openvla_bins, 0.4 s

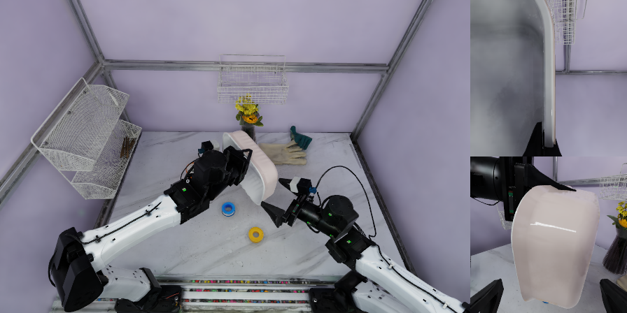R 116 109 703, -81 -44 39, 59 -60 54, 95. L 39 -11 703, 58 -49 65, 16 -71 -68, 3. Camera 880, 0 -65 -76

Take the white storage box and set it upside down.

128 128 128 129 128 128 254 128 128 128 128 128 128 0
